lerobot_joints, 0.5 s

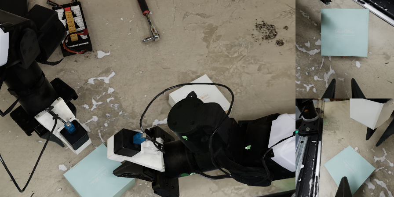R joints 62 72 15 24 -16 -10, 109 2 83, 14 85 -52, 99 -16 0, 0. L joints -35 101 68 -62 22 113, 200 90 74, -30 -25 -92, -54 84 -5, 28. Camera -120 4 725, 49 -10 -87, -20 -98 0
{"right_j1.pos": 61.7, "right_j2.pos": 71.7, "right_j3.pos": 15.2, "right_j4.pos": 24.2, "right_j5.pos": -15.7, "right_j6.pos": -10.5, "right_grip.pos": 0, "left_j1.pos": -35.2, "left_j2.pos": 101.5, "left_j3.pos": 68.3, "left_j4.pos": -62.1, "left_j5.pos": 21.7, "left_j6.pos": 113.4, "left_grip.pos": 29}

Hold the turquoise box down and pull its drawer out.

{"right_j1.pos": 61.7, "right_j2.pos": 71.6, "right_j3.pos": 15.2, "right_j4.pos": 24.2, "right_j5.pos": -15.7, "right_j6.pos": -10.5, "right_grip.pos": 0, "left_j1.pos": -35.3, "left_j2.pos": 102.0, "left_j3.pos": 68.8, "left_j4.pos": -66.2, "left_j5.pos": 21.8, "left_j6.pos": 114.3, "left_grip.pos": 29}
